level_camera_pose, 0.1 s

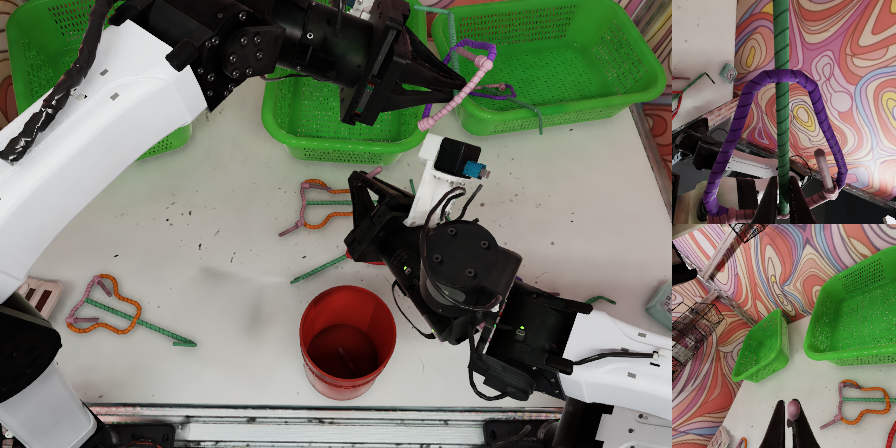R 42 451 281, -47 15 87, 73 62 28, 5. L 113 326 309, 95 31 -8, 32 -92 24, 6. Camera 690, 3 89 45, 100 -3 0
R510613320453515587573562528005 L528581327595531492532408524006

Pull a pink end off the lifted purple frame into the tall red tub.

R510614319452516586573561529002 L527585328594534493535410527004
